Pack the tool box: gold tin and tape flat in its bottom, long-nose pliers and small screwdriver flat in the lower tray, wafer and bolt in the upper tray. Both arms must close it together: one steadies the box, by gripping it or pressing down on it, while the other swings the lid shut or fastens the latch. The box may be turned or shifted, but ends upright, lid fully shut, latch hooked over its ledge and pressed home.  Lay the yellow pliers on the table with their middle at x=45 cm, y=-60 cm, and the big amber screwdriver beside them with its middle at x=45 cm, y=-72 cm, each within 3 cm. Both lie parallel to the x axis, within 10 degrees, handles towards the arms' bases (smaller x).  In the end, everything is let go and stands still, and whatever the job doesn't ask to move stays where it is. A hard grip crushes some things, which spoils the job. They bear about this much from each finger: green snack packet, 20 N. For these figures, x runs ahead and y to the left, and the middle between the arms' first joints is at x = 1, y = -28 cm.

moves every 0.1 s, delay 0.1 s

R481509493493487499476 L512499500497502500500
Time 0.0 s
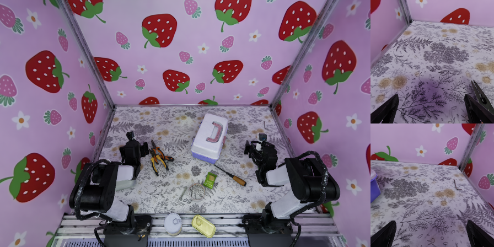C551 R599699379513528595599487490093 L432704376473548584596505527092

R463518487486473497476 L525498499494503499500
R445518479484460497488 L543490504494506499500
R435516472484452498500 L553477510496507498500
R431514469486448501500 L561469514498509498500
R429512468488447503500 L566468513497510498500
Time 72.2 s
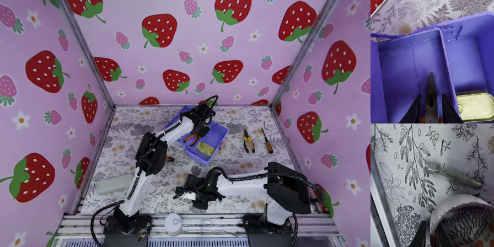C551 R515721307475597504515500599015 L526700397525587543570514430029

R501500501500500499486
R501500501500500499495
R501500500500500500495
R501500500500500500495
R502498500500500499495
R504496499
R505491499500500498495
R505485499
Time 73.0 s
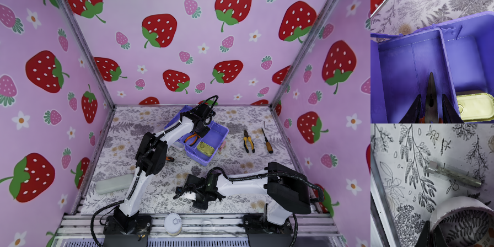C551 R515722307476597504515500599006 L526700397525587543570514430029

R504478499
R500470500500500500495
R493465502501500504495
R490464504502500506495
R493474502502500505496
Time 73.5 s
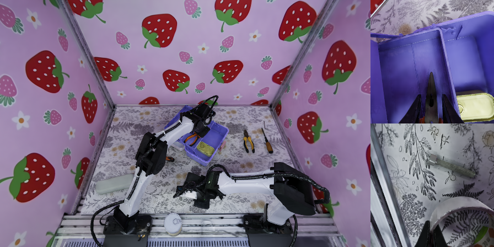C551 R517716307480598503515500599006 L526700397525587543570514430029

R494482502501499504495
R495487501501500503495
R494488502501500504495
R492488502501500504495
R492488503502500505495
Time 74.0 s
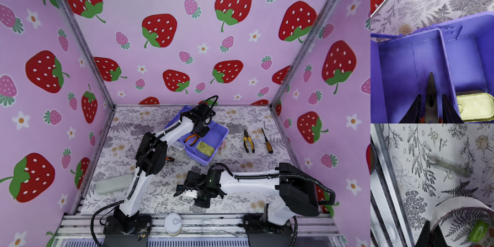C551 R517713307480598503515500599006 L526700397525587543570514430029

R492489502502499504495
R495492502501500503495
R496495502
hold
hold
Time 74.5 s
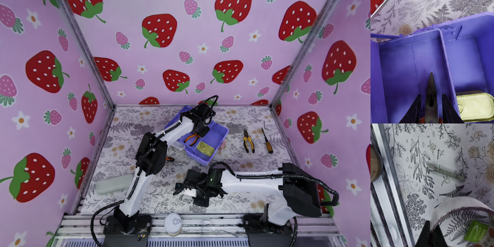C551 R515710308476597504515500599006 L526700398525587543570514430029

hold
R518494505499500497495 L496489494497501502500
R535488510498500494495 L493478489495503504500
R554479520497502492495 L487465480493513507500
R566476524495503491495 L480463471490522510500
R572474530493504490495 L462471452486538512500
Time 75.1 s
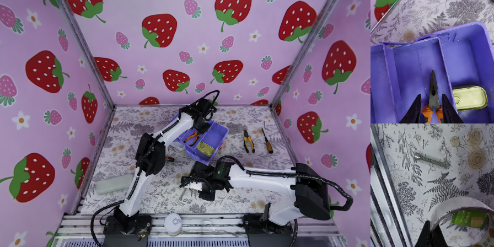C551 R524704314478597506520499598006 L526690396526587541566515426029

R573472533491504489495 L448476437483551512500
R565468542490505490495 L433481433483557507511
R557466546490506492495 L430480434485559500511
R543471554488507493495 L431497441490556491511
R532480559485508493495 L435513448493554485505
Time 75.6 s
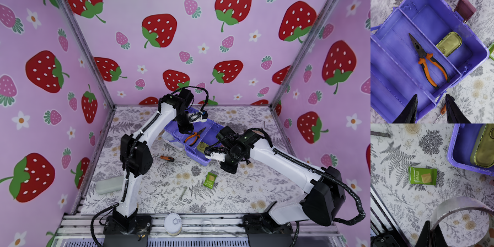C551 R548687338486599507538499593006 L505678380533593512516507402040

R516492566484509494495 L446543459496543483500
R506500569484510495496 L460561472498534483500
R496514566485509497496 L476569477499525485500
R490524562487508499496 L486566484500519485500
R490536547489507500496 L491555485499512487500
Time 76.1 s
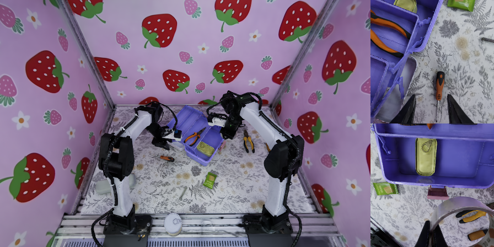C551 R551681374490599502551503586006 L481696367545588489476500403044

R490542535491505501496 L491549484495508490500
R494544515492504501496 L495536486493504492500
R496544505493503501496 L499523487493503494500
R493540502494502501496 L503514487493502495500
R487538506496502502496 L503510486492501495500
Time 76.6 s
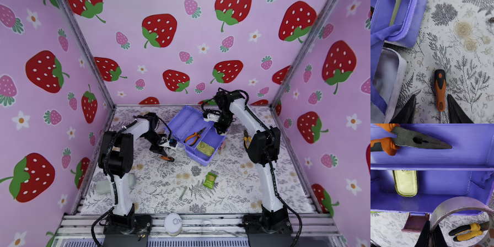C551 R548694387491600498555507583006 L478708366550586488467505406044

R480535513501501508496 L502510485491500496500
R476536517504500512496 L502511484491500496500
R479537513506500516496 L501510485491499497500
R482531511509500518496 L500507488493499498500
R487527506507500514495 L499502493496499499500
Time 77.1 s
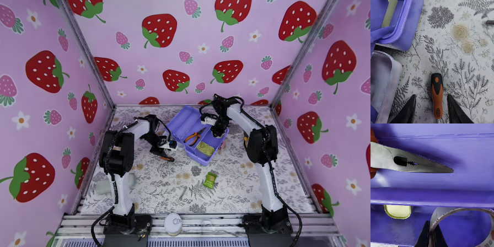C551 R544704391483598502555508583006 L479710364552584484467503406044

R488537503502500511495 L499500496
R490547500497499506495 L499500497
R495551494494499503495 L500500499
R497538495495500502495 L499500499
R497527495496500502495 L500499500
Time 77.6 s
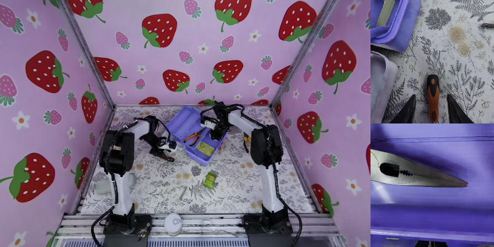C551 R542712391475597507554508583006 L479711362553583482467500406044

R497519496496500502495
R497517496496500502495
R498517494495500502522
R498517494495500502522
R499516494496500501516
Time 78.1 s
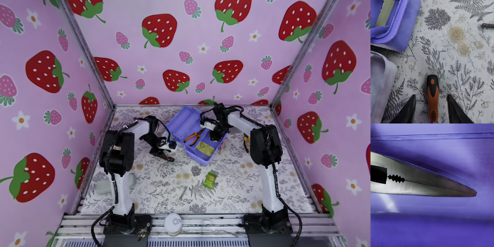C551 R541714391474596507554508584018 L479711362553583481467500406044

R501513494496500500500
R501507497
hold
hold
R501498501
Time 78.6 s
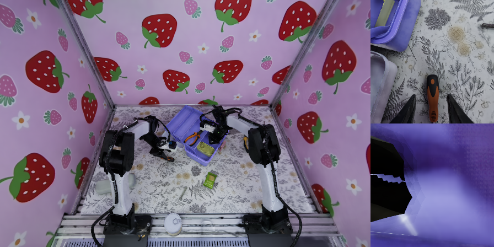C551 R541719390473596503554512583026 L479711362553583481467500406044

R501498501
R501498501
R500498500
R500498500
R500498500
hold
R500498500
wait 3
L502508503502497500500
L505517505503494500500
L506523502503495500500
L507522502503497499500
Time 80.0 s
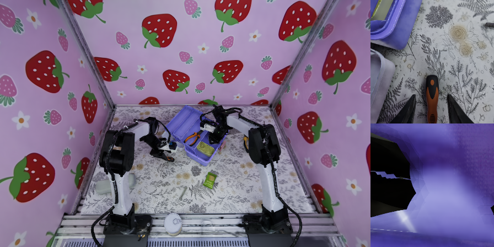C551 R541718390473596503554512583026 L479714362554583482470499404044

L508519503503499499500
L508518503
L507517501
L505516498499500500500
L504514498
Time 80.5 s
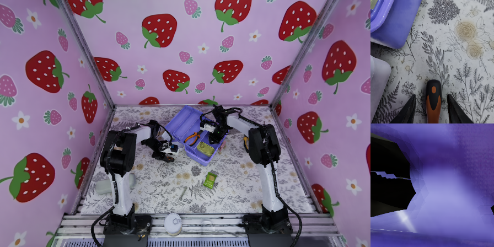C551 R541718390473596503554512583026 L481718362554583486472502404044

L503512498
L502511498
L502510498
L502510498499501500487
L502510498499501500487
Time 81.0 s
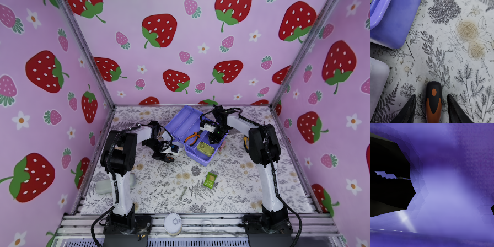C551 R541718390473596503554512583026 L481719362554583486473501404041

L502509498499501500493
L501505499
hold
hold
L500500500500500500477
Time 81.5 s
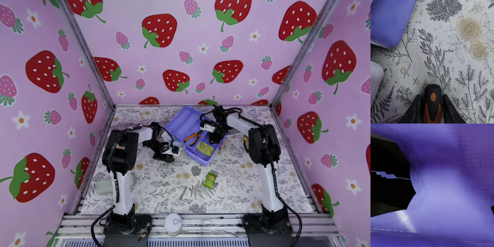C551 R541718390473596503554512583026 L482721361554583484472500404031

L500500500500500500477
L500500500500500500486
L500500499500500500486
L500500499500500500486
L500498498
L499495497
L499490497499500500490
L499484496
L499476496
L499469497
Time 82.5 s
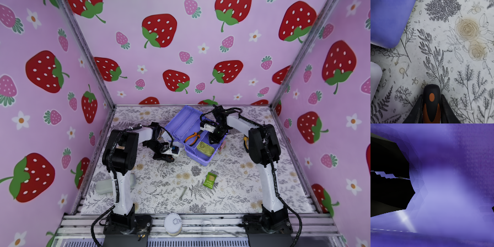C551 R541718390473596503554512583026 L481721360554583483472498404023

L501463503
L502460508505500499490
L502467508504500499490
L501476504503500499490
L501482502
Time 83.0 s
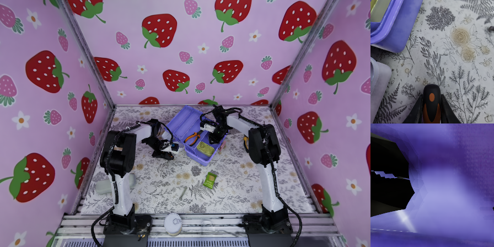C551 R541718390473596503554512583026 L481715361553583483472498404023

L501484502
L501484503503500499490
L501484503503500499490
L501485504503500499490
L501489504503500499490
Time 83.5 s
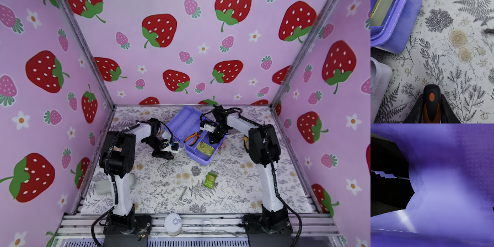C551 R541718390473596503554512583026 L481712360553583483472498404023

L501495502
hold
hold
hold
R502490497499500500500 L503486499498497503490
R504480494497500499500 L505471499496494507490
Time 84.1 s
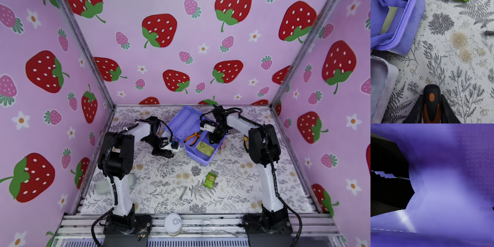C551 R541718390474596503554512583026 L482710361554583485472500404023

R506465493496499499500 L510449507499490510490
R507453494496499499500 L512434514502487512490
R509437497500499500500 L523432530507480514490
R511427498503498501500 L532438542511473516490
R524438481509496504506 L547458558516466512490
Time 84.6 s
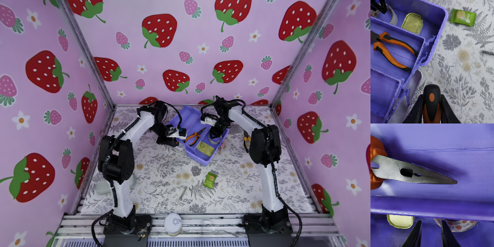C551 R542703392473596504554512583026 L491686368548588497482506402023

R537453464513494505506 L556479570519460508490
R543486439513494507524 L560503583520455500490
R537506439516494509521 L562512594523452493490
R514524438517495511539 L560511596526451484490
R495530440517495513529 L560503597530452476490
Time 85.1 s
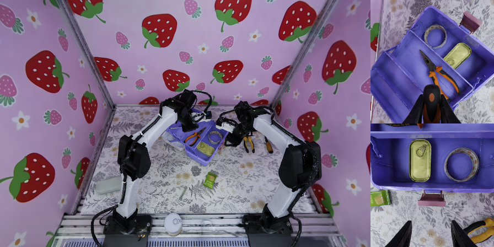C551 R558691368469594514553505585059 L516678388538587532520526406023

R469528445516496515526 L551505583528459473490
R449524448515497516512 L545510572526466473490
R438519458513497516506 L527520551519478481490
R439518466510498515500 L513534534513486489490
R455521476506500510500 L503537522508491495490
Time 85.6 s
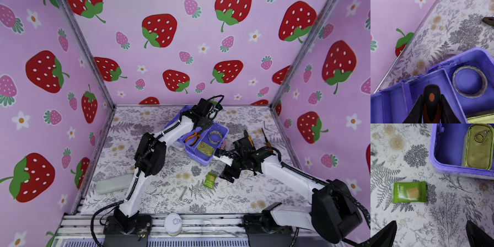C551 R547704339455587521544500590091 L534689407537570561556535425023

R467526480503499506500 L500534518507493497490
R482519492503501504500 L501520517507494497490
R490511501503502503500 L501509517508495497490
R495505507503503503500 L502504516507495497490
R496504505502502502500 L501504515507495497490
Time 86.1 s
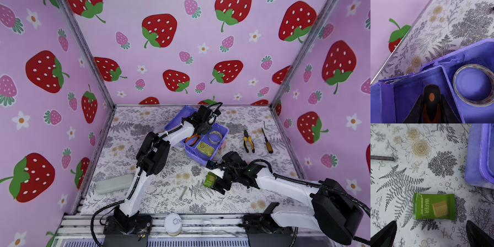C551 R538710331450584522541500591091 L533698408535570562559535427023

R497506503 L501505515506495497516
R498507501 L501505514506495498516
R499506500 L500504513506496498513
R499504500 L500502510505497498500
L501498507504498498500
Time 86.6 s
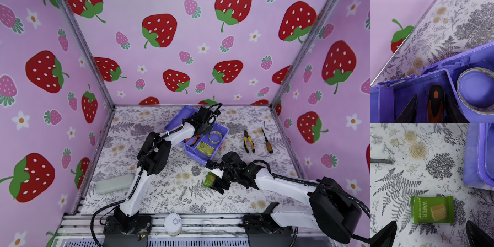C551 R537711331450583524542500591091 L534700410534568565561537430038

L501497505
L500498503
hold
hold
hold
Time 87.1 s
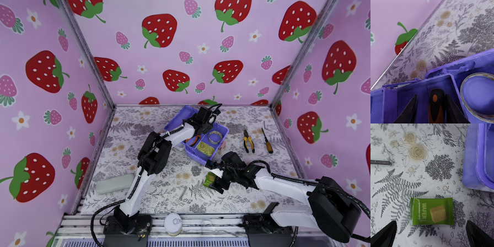C551 R537711332449583524542499591091 L534699412534565568563538432038

hold
hold
hold
R495506504501500501500
R490512509503500502500
R489518510502500502500
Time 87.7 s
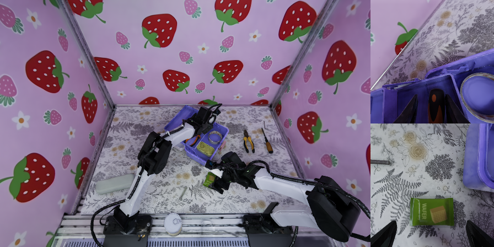C551 R536713332449583524542500591091 L534699412534565568563538432038

R489517509503501503500
R490512509503501503500
R491510507503501503500
R493506507502500502500
R496504504
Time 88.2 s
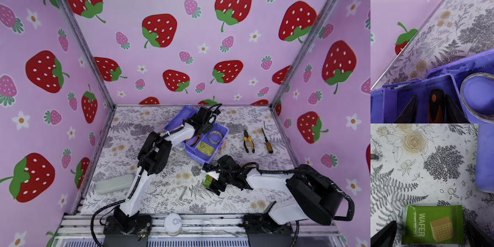C551 R534722333450584523542500591091 L534699412534565568563538432038

R496501504
R498500502
R499500502
hold
R500500501500500500495
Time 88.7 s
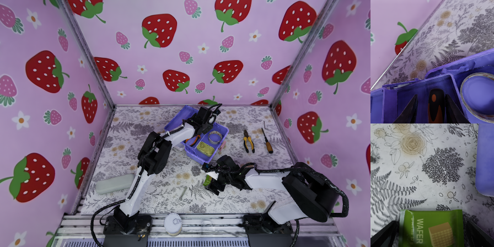C551 R534722333449583524542500591091 L534699412534565568563538432038

R500500501500500500495
R500500501500500500495
R500500501500500500495
R500500501500500500495
R500500500500500499495
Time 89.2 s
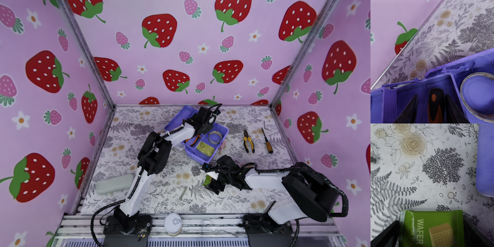C551 R533722333449582524542500591083 L534699412534565568563538432038

hold
hold
hold
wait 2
R500500501500500499495
R500500500500500500495
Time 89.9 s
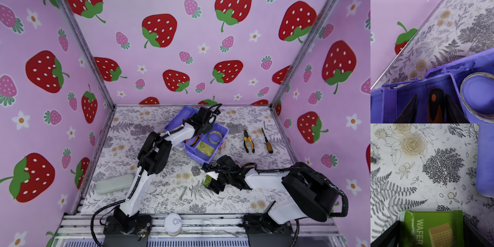C551 R533722333449582524542500591079 L534699412534565568563538432038

R500500500500500500495
hold
hold
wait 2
R501500500500500500495
R501500500500500500495
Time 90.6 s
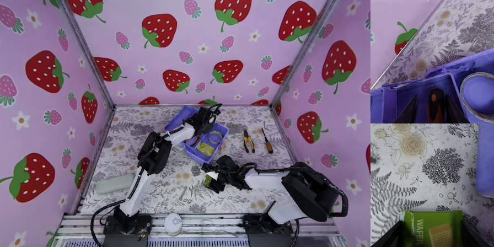C551 R533722334449583524542499591074 L534699412534565568563538432038

R500500500500500500495
R500500500500500500508
hold
R502499499499500499500
R503498497
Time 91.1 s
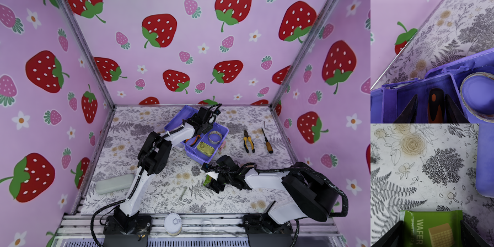C551 R533722334449583524542499591074 L534699412534565568563538432038

R503493496498500498500
R504488495497500498500
R503480497
R500473499
R495469502502500503500
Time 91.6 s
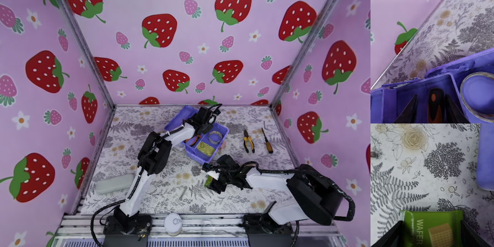C551 R535720332452585522542501591074 L534699412534565568563538432038

R494468504503500504500
R495477503502500503500
R496485502
R497491501
R497492501
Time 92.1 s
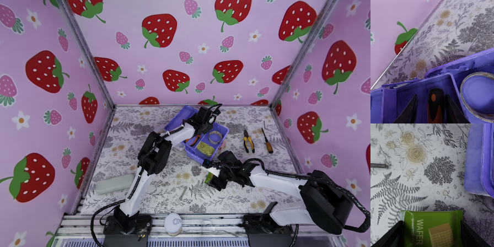C551 R534713333451584523543500590074 L534699412534565568563538432038

R496491502502500503500
R495490503502500503500
R495491503502500503500
R495493503
R497496501
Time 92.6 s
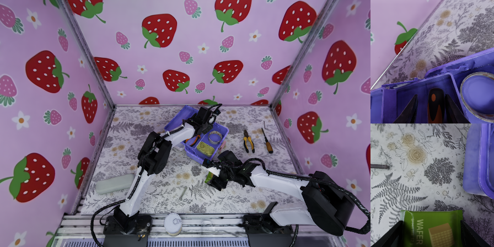C551 R534712333451584524543499590074 L534699412534565568563538432038

R497498500
R498498500
R498499500
R498499500
R498499500
R498499500
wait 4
L495491490
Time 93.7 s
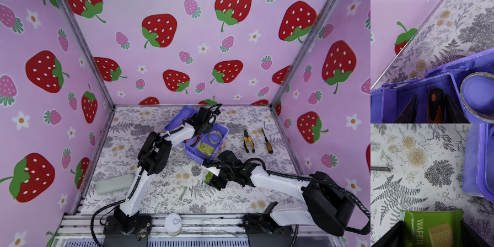C551 R534711333450583524543499590074 L534699412534565568563538432038

L489483481
L479469467499498500500
L474450459499497499500
L471441445498491497500
L470435436499485494500
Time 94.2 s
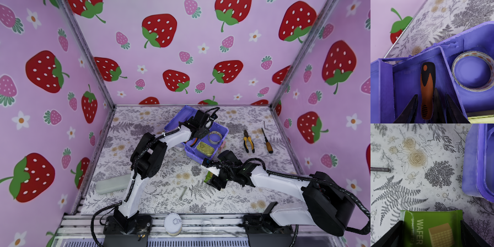C551 R533711334450583524543499590074 L527698401531571564561536430038

L466451423497480494500
L462469417494477494500
L452486416491474495500
L445494418489472495500
R500488500498500498500 L436495423489471495500
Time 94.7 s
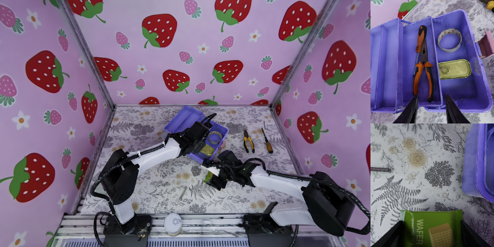C551 R533711333450583524543499590074 L515685368522575562575528440038

R500477499496501496500 L430494428489470495500
R492459507496502497500 L420494443488471495500
R487452511496502497500 L413497455487472495500
R474460524496503495500 L408500474488475495500
R463474534495504494500 L407502486487478494500
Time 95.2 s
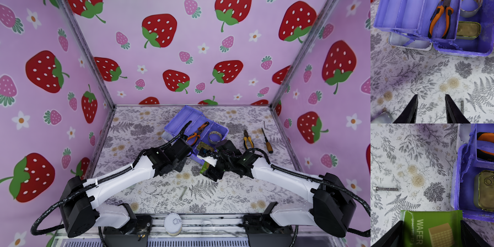C551 R526693340446580527543499590074 L488682344509583556592515463038

R460488542493505491500 L410503500488481493500
R463491545493505491500 L415503507489484493500
R467489552494505492500 L425505511491488494500
R470490557495505492500 L435505512493491495500
R481500564494505492500 L450502512495493495500
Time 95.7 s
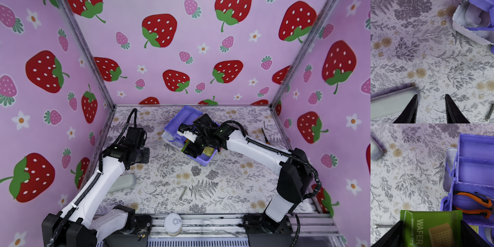C551 R503679361446580527545500589074 L448683348496589546600504500038

R492510570493506491500 L458499514496493496500
R509518573494506492500 L478493511500498497500
R517521571495505494500 L493492507
R521529556497504495500 L502492502502503499500
R520534545498502497500 L504492502502503499500
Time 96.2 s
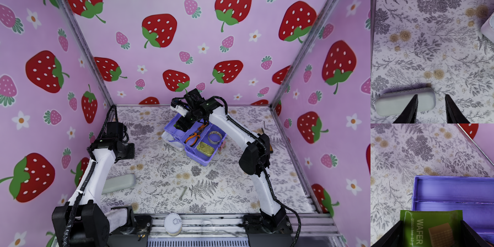C551 R497675397449579535554498584074 L434685351495592540599501510038

R514545522497500496500 L503492502502502499500
R507549511498499497500 L502493502
R504549501497499497500 L502494502
R505544497497499497500 L501496501
R503519500 L500497500
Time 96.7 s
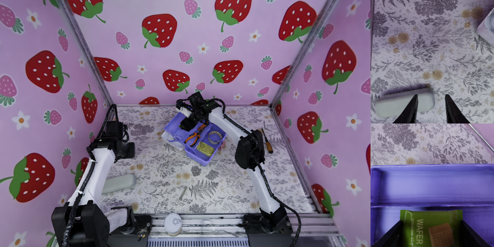C551 R501692401453583531556501583074 L434683351496591541600500509038

R502504502
R505502498
R506501497
R506501497499500498519
R506501496499500498519
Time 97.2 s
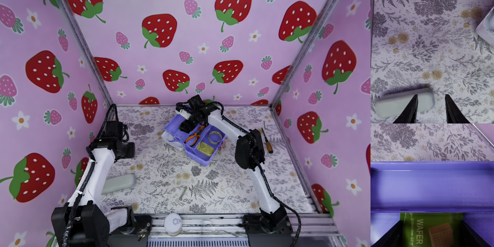C551 R500695402452582532555500583078 L434683351497591541600500508038

R506501496498500498511
R506501497
R504502497
R503502497
R503502497
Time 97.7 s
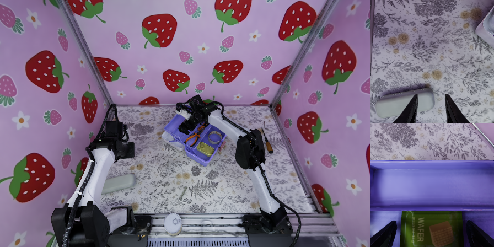C551 R501694402452582532555500583092 L434683351497591542600500508038

R503502497
R502502497
R501502498
R501503499
R501503499
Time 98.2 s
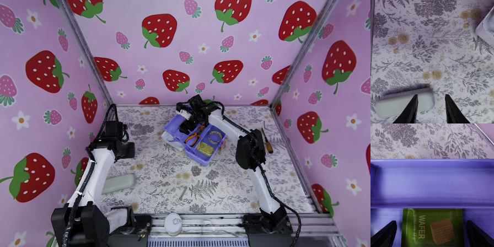C551 R501694401453582531555500584092 L434683351497591542600500508038

R501503500
R501503500
R501503500
R500503500
R500503500
R500503500
R500503501
R500503501
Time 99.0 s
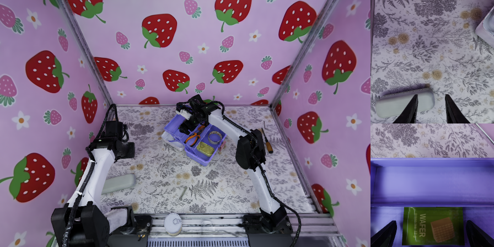C551 R501694401453583531555500584092 L434683351497591542600500508038

R500503501
R500503500
R500503500
R500503500
R500503501
R500502501
R500502501
R500502500
R500502500
R500502500
R500502501
R501489498499499499500 L512505493500501500500
R502477495498499499500 L524510486500503500500
R505457498502498504500 L540518476499506500500
R507441503507497510500 L547526470498507500500
R529450499512496517491 L555532467498508500496
R551451494517496524491 L560534466499508500500
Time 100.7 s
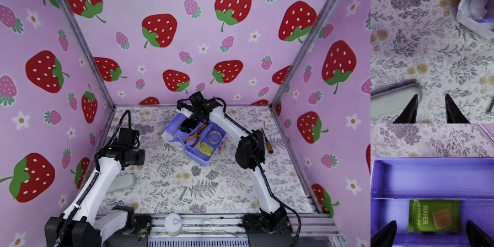C551 R504690399453584527554503584090 L450687344503591542600499494037

R568460488521496526482 L564535466500509499492
R575473489521497525482 L566534467502508499494
R564485495525495524482 L565534468503508498494
R557491493527493522482 L565536468503509498500
R548489494528493519482 L557535471503508499500
